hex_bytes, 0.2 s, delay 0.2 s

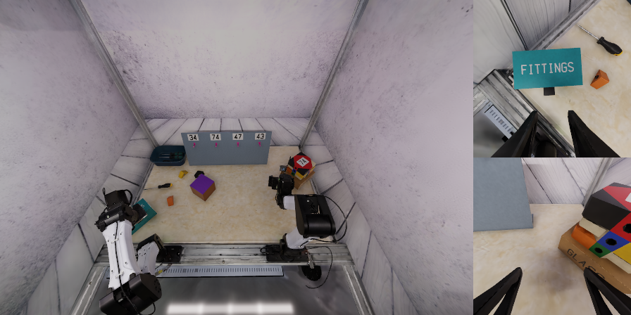R 263 801 535, 15 46 87, 99 -7 -13, 87. L -481 739 270, -32 90 30, 67 -1 74, 42. Camera 893, 0 75 66, 100 0 0

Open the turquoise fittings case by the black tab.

8008008008008008000008067FF7FF7FE8097F6855
